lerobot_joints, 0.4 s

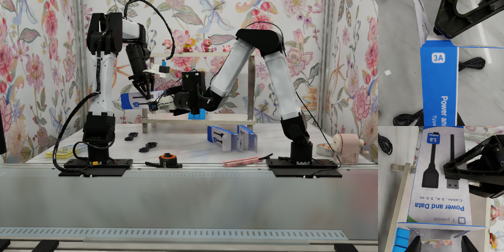R joints 70 108 48 57 39 -96, 264 113 183, 86 52 -4, -4 14 99, 40. L joints -11 103 98 -89 18 98, 299 192 187, -11 -30 -95, -95 32 1, 21. Camera -1071 -17 333, 98 4 -19, 4 -100 -1
{"right_j1.pos": 70.4, "right_j2.pos": 108.3, "right_j3.pos": 48.4, "right_j4.pos": 57.2, "right_j5.pos": 39.5, "right_j6.pos": -96.4, "right_grip.pos": 43, "left_j1.pos": -11.0, "left_j2.pos": 102.6, "left_j3.pos": 98.5, "left_j4.pos": -88.9, "left_j5.pos": 18.4, "left_j6.pos": 98.2, "left_grip.pos": 23}

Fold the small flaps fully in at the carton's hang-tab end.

{"right_j1.pos": 70.3, "right_j2.pos": 108.2, "right_j3.pos": 48.4, "right_j4.pos": 56.8, "right_j5.pos": 39.4, "right_j6.pos": -92.5, "right_grip.pos": 42, "left_j1.pos": -13.4, "left_j2.pos": 102.3, "left_j3.pos": 98.3, "left_j4.pos": -88.6, "left_j5.pos": 18.7, "left_j6.pos": 95.1, "left_grip.pos": 21}
